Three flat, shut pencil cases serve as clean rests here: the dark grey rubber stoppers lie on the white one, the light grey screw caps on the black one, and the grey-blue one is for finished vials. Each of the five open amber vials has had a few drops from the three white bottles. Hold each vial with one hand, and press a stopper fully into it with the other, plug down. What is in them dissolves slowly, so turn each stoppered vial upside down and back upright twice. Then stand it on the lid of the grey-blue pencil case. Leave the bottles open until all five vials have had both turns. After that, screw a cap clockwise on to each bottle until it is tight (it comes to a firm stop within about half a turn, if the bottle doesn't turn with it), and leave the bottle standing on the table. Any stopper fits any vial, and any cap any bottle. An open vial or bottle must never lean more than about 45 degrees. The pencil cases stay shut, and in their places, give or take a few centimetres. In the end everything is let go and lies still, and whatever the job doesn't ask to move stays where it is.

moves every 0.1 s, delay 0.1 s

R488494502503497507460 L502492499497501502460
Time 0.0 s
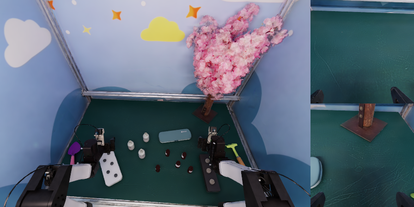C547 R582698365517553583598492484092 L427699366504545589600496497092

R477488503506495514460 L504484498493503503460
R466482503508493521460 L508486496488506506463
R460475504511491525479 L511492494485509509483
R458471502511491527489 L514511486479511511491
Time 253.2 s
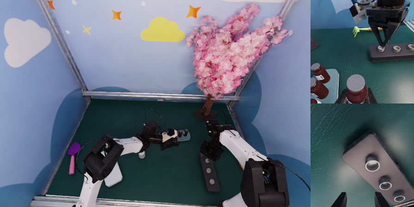C547 R571700334495600495580501440037 L534690355595530499498504400025

R515517503504495496500 L467495507496518502490
R509508507505497497500 L466497501493517499490
R505503508504498498500 L465494498491517497490
R504503505502499498500 L474497496492513497490
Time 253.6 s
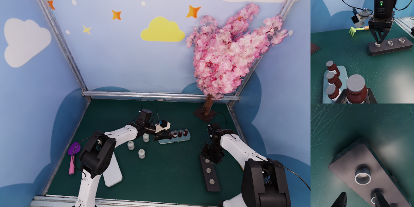C547 R575704333498600498582500443037 L523684362594531485483505402025

R504504503 L475490496492511495490
R504504502 L474485495492510492490
R503504501 L473479499492509490490
R502504500 L476483500493507491490
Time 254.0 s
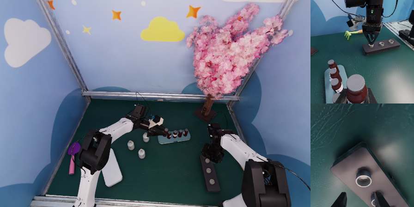C547 R575704334499600499583500444037 L515677364594525477475503403025

R502503499 L478485499493505491490
R501503499 L483488497492505492490
R500503499 L486488497493504492490
R500503498 L487487500494503492490
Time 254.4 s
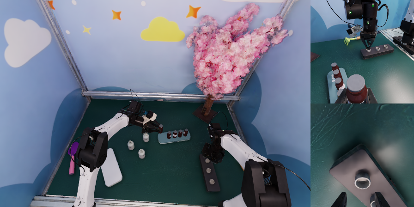C547 R576705334500600499583500444037 L510672365595520474473502404025

R500502499 L488490500494502493490
L490490500495502493490
L491490501495502494490
L492491501496502494490
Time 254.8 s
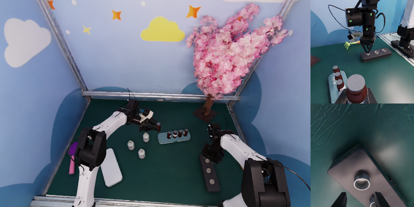C547 R576705334500600498583499444037 L506669365595514473472502404025

L492492502496502494490
L491495501495501495490
L493498501494501496490
L495500501472499502490
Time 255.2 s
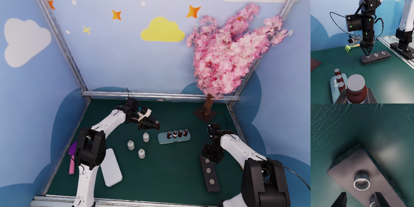C547 R576705334500600498583499444037 L505666366595512472472503404025

L497500501451497507490
L497502501432495512490
L497503500422494515490
L497503501417494516490
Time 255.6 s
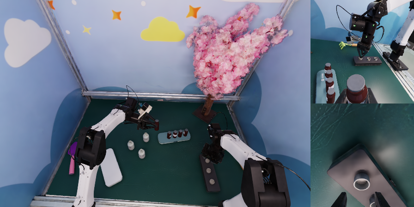C547 R576705334500600498583499444037 L505665366595511472477465409025

L497503501415494517490
L497503502414493517490
L498503502414493517490
L497502501414493517490
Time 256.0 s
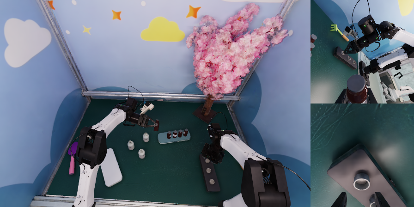C547 R576705334500600498583499444037 L505665366595510472497410457025

L497502501414493517490
L497501500414493517490
L497501501414493517490
L497501500415493517490
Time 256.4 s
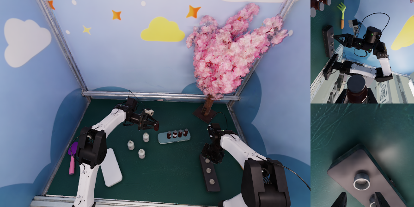C547 R576705334500600498583499444037 L505666366596510472519408533025

L497500501415493517490
L497500500415493517490
L497500500415493517490
L497500500437495512490
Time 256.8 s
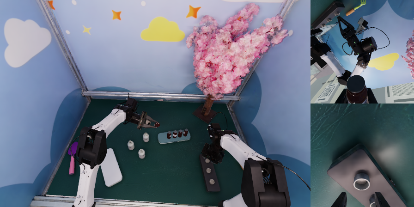C547 R576705334500600498583499444037 L505666367596510473529470591025

L497499500458497506490
L497499500498501497490
L497497499530503489490
L497496499553505484490
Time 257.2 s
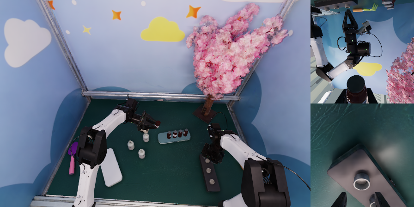C547 R576705334500600498583499444037 L505668367596510473528487595025

L497496499566506481490
L497490499574507479490
L496487499578508478490
L496487498580508478490
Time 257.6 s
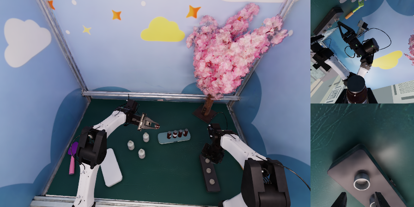C547 R576705334500600498583499444037 L505670367596510473527436572025

L496487499581508477490
L497489499580508477490
L497490499580508477490
L497490500580507477490
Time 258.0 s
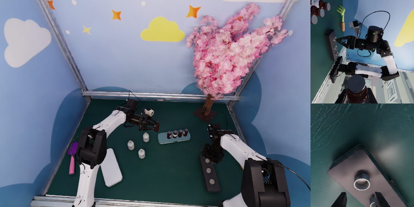C547 R576705334500600498583499444037 L505668366596510472511401504025

L497490501581507477490
L497490500581508477490
L497489499582508477490
L497487499583508477490
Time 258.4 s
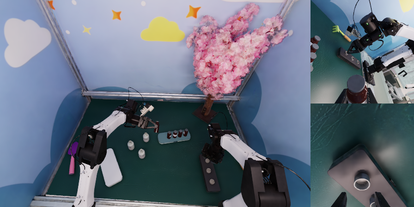C547 R576705334500600498583499444037 L505669366595510472489424435025

L497487500582508477490
L497487500559506482490
L497487500537504488490
L497490500518502492490
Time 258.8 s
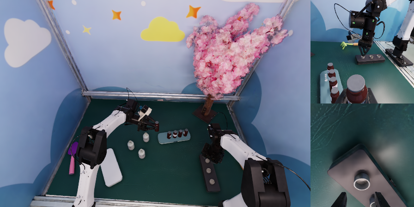C547 R576705334500600498583499444037 L505668366595511472473487405025

L497493499508502495490
L497493499503501496490
L497493499501501496490
L497495500499501497490
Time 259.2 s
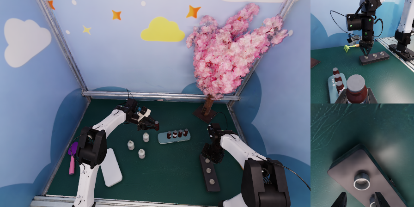C547 R576705334500600498583499444037 L505667366595510471471500404025

L498497501
hold
L500505500497500500490
L500509500496500501490
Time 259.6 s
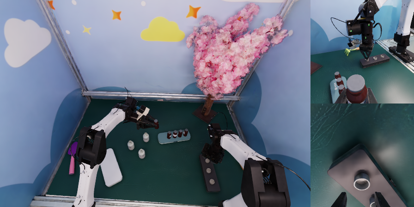C547 R576705334500600498583499444037 L504664366595508471471502404025

L500508500497500501490
L500507500
L500505500
hold
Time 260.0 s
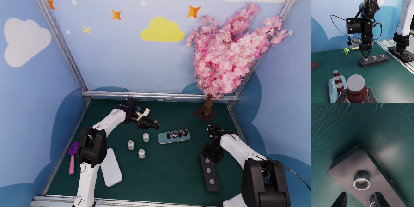C547 R576705334500600498583499444037 L504666366595508471471499404025

hold
hold
R500505501 L500499499478498506490
R501510501 L500499500456497511490
R502514501 L500499500437495516490
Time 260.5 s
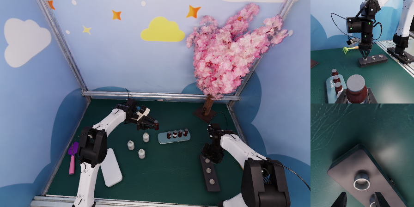C547 R576706334500600498583499444037 L504666366595507471471490405025

R502517501 L500499500428495518490
R501514500 L500499501423494519490
R500509500 L500499500421494520490
R499505500 L500499501420494520490
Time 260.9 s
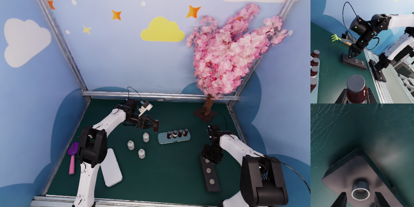C547 R577709334500600497582498443037 L504666366595507470484429432025

R500504499 L500497501421494520490
R500504499 L500496501422494520490
R500504498 L500496501422494520490
R500504498 L500496501422494520490
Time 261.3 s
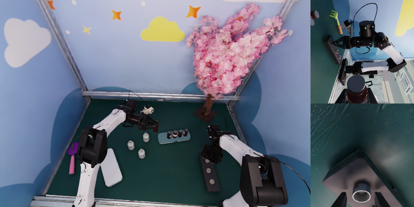C547 R577709335500600498582499443037 L504667366595506471507400501025

R500502499 L501496502421494520490
L500496502421494520490
L501496502421494520490
L501496502421494520490
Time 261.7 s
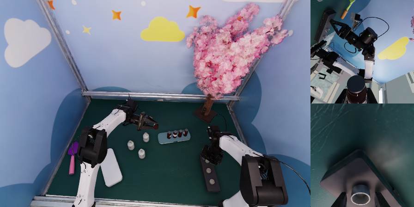C547 R577710334500600498583499444037 L504667366596506472525431568025

L500496502420494520490
L500496501443496515490
L500496501465497509490
L500496501504500500490
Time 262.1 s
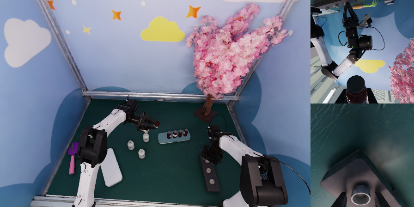C547 R577710334500600498583499444037 L504667366596507472528493596025

L500496501535502492490
L500496501558503486490
L500496501571504483490
L500492501578505481490
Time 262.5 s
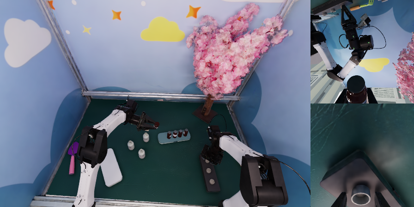C547 R577710334500600498583499444037 L504669366596507472529469591025

L500486501583505480490
L500485501586505479490
L500485501587505479490
L500485500587506479490
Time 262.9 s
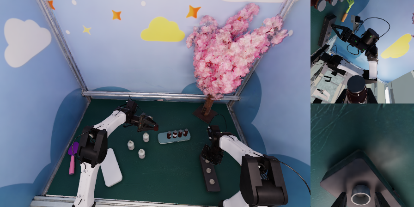C547 R577710334500600498583499444037 L504670366596506472520414547025

L500483499588506479490
L500482500588506479490
L500482500588506479490
L500484501588506479490
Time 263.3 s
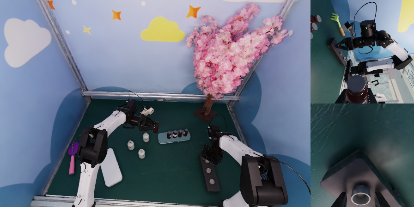C547 R577710334500600498583499444037 L504670366595506471498404472025

L500486501588505479490
L500487501587505479490
L500487501587505479490
L508496499567505492490
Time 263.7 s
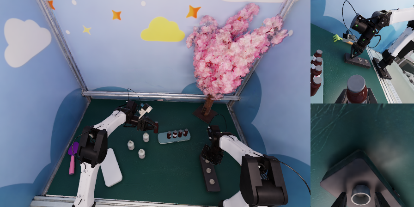C547 R577710334500600498583499444037 L504670366595507471478451416025

L516505497548504505490
L521514497532499517490
L525518498523496523490
L524518502519492524490
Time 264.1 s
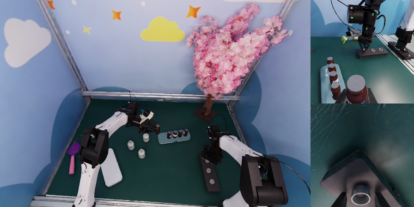C547 R577710334500600498583499444037 L507677365594519472474487404025

L521514510518488524490
L518511516518483523490
L517507521518480521490
L515500524518477518490
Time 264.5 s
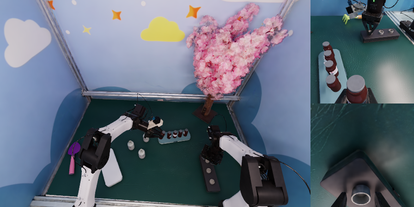C547 R577710334500600498583499444037 L513687362588544481482493402025

L515493528518475515490
L512486531519472511490
L511480533520471508490
L510473533520469504490
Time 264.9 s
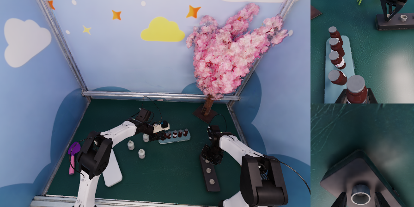C547 R577710334500600498583499444037 L517693364580560501501501400025

L509466534520468501490
L507459533520468498490
L505454532521467495490
L503449530521467491490
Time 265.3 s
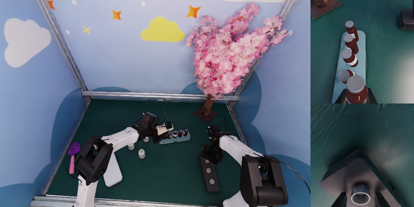C547 R577710334500600498583499444037 L520694368572564525524512404025

L501445528521467489490
L499440526521468486490
L497436524521468483490
L495434520520468481490
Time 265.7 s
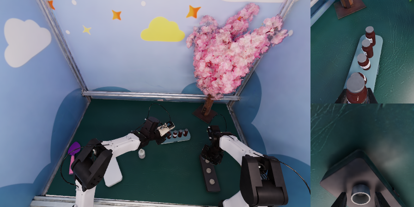C547 R577710334500600498583499444037 L520691370564559549547520414025

L493432517520469479490
L491431514519471478490
L490433512518473478490
L489435511517476479490
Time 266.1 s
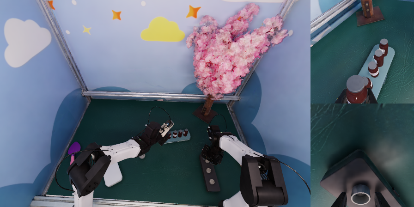C547 R577710334500600498583499444037 L519685371557548567566521428025

L491442511515482482490
L491446509514484484490
L492449507514486484490
L492449503513486484490
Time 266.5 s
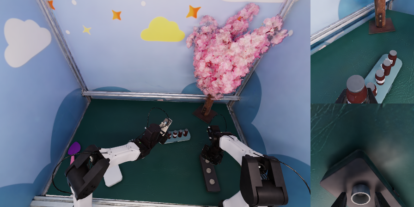C547 R577710334500600498583499444037 L518680373551540576577519439025

L492448502513486484490
L492447502513486483490
L492448503513487484490
L492452503512489486490
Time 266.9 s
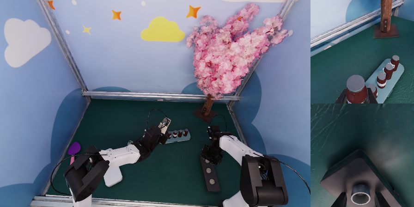C547 R577710334500600498583499444037 L517678372548535581582516445025

L494455504511491488490
L494457503511493489490
L495458503510493490490
L496458503510494490490
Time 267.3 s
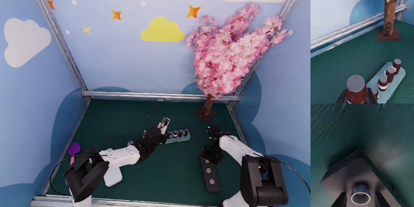C547 R577710334500600498583499444037 L516676372546533583584514448025

L496458503510494490490
L497462503509495491490
L498473502507496493490
L499487502504497496490
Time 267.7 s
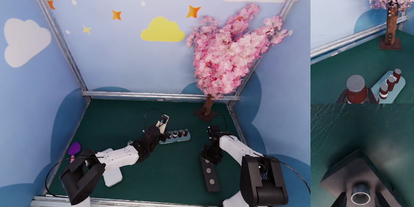C547 R577710334500600498583499444037 L515667373544523587587511452025

L500498501
L500502501
L501504500
L501505500
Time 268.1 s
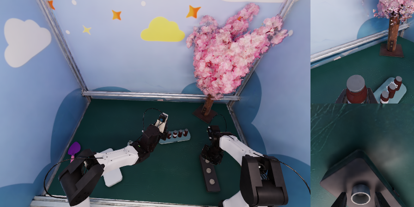C547 R577710334500600498583499444037 L515665373543520588588510454025

L501505500
L501505500
L501505500
L501504500
L501504500
L501504500
L497505497500497497490
L493505494502493492490
L493520495502493492490
L493530497502493493490
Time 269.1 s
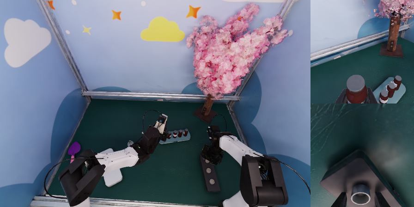C547 R577710334500600498583499444037 L514667372542519589589508456025

L495531501502495495490
L496536502502496496490
L497535502503497496490
L498537502503498496490
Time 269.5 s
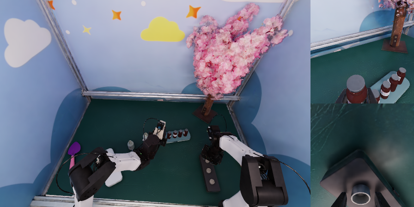C547 R577710334500600498583499444037 L513679371539518590591505459025

L498525501502498497490
L499524503503499497490
L500522504503499497490
L500527504503499497490
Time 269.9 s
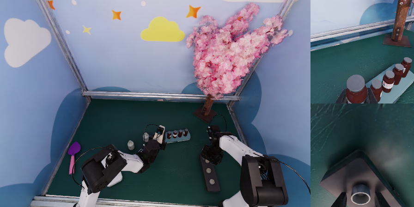C547 R577710334500600498583499444037 L513689371539517591592505460025

L500529505
L500521506
L500514507502499498490
L501508508503499498490
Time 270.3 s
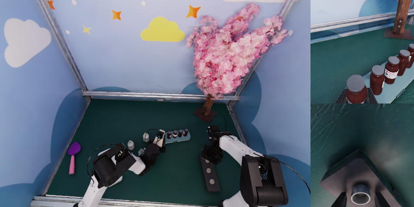C547 R577710334500600498583499444037 L513700372539518590592505460025

L502505507503499498490
L501504506502499498490
L500505505
L500506505501499500490
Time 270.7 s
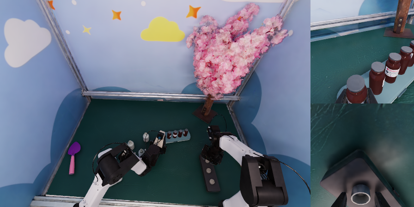C547 R577710334500600498583499444037 L514703372539517591592504460025

L499507504
L499509504500499501490
L499507504
L499504504
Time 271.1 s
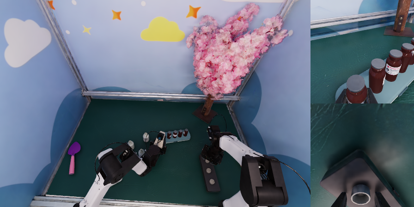C547 R577710334500600498583499444037 L514705373539517591592504460025

L499502504
L498502503
L498502503
L499502503
L499502503
L498502503
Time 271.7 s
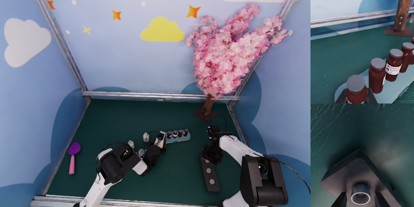C547 R577710334500600498583499444037 L515705373539517591592504460025

L497502502
L497502501
L498502501
L498502501
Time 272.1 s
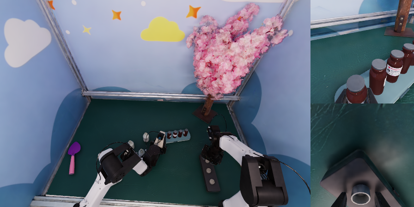C547 R577710334500600498583499444037 L514705373538516591592504461025

L499502500
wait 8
R500500500500500500462 L500501500499500500518
R500500500500500500462 L500502500499500500518
R500500500500500500480 L500502500499500500516
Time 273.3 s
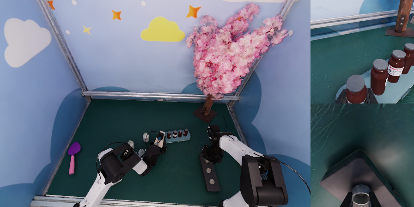C547 R577710334500600498583499444021 L514705374538516591592504461041

R500500500500500500480
R500500500500500500480
hold
R499488500 L499489498
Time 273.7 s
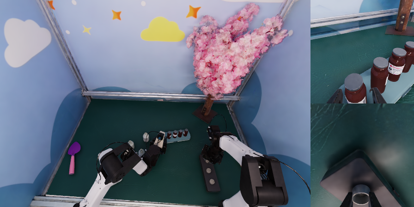C547 R577710334500600498583499444021 L514706373538517591592505461042

R499476501 L499479496
R494467507504499502490 L497463492500501498500
R489465510505498504490 L495445490500501496500
R479478516508498507490 L493439492499502490500
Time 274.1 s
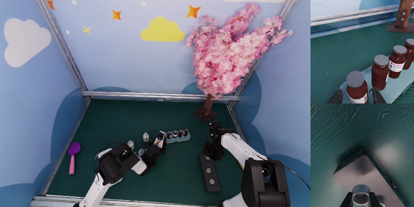C547 R576703337500600502583502444021 L513703372537520591592506461042

R471489522510497510490 L492445496497503486500
R471498521509497510490 L492466497495503488500
R468498528512496511490 L490479498491505487500
R465497534515496512490 L491481496490506485500
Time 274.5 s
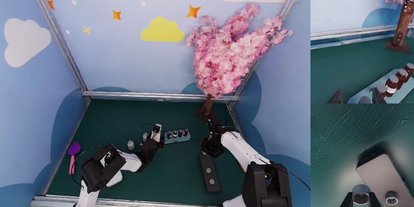C547 R570698342492599511584512447021 L510687373539516591592495461042

R465498534515496512490 L492478496491507484500
R463497534515496514490 L492471496491507482500
R461496534515495514490 L492470494491507480500
R463498530513495513490 L493474492491507482500
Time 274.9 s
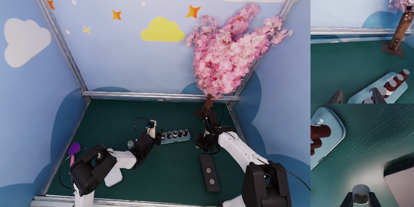C547 R562696351482595525584528453021 L506683374544520588589480460042

R460496528513494514490 L492474491490507482500
R458494528514493515490 L491474489489507481500
R462495524513493514490 L491476489490507483500
R459493523513492514490 L490475487490507482500
